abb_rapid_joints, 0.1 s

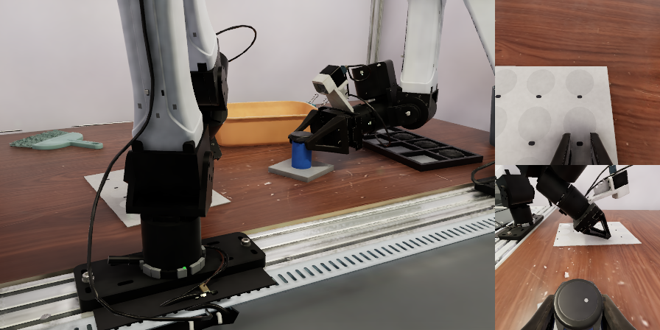R joints 31 118 27 74 -62 -13, 220 2 57, -8 98 -16, 100 7 -1, 39. L joints -31 76 16 12 -28 -27, 277 226 20, 74 9 -67, 13 -99 1, 17. Camera -429 419 266, 86 -41 -32, -43 -90 0
T_ROB_R: MoveAbsJ [31.2,118.0,27.0,74.5,-62.4,-12.9], vmax, fine, tool0;
T_ROB_R: g_MoveTo 38.9;
T_ROB_L: MoveAbsJ [-30.7,75.7,16.1,11.8,-27.5,-27.4], vmax, fine, tool0;
T_ROB_L: g_MoveTo 17.2;

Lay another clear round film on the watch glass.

T_ROB_R: g_MoveTo 31.4;
T_ROB_L: MoveAbsJ [-30.7,76.4,15.7,11.9,-27.4,-27.5], vmax, fine, tool0;
T_ROB_L: g_MoveTo 16.7;
